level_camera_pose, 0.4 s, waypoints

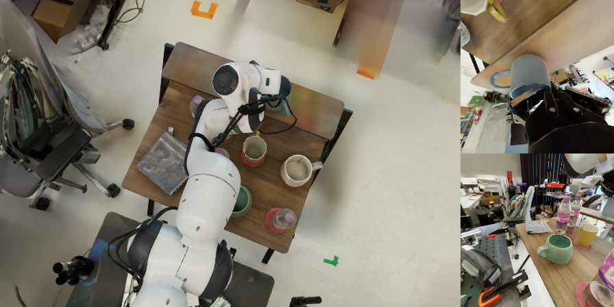R 129 1058 507, 41 82 39, -59 -9 80, 7. Camera 1264, 0 97 24, 100 0 0
R532765377541582539441491580007

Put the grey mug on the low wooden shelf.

R532767376541583539441491581044
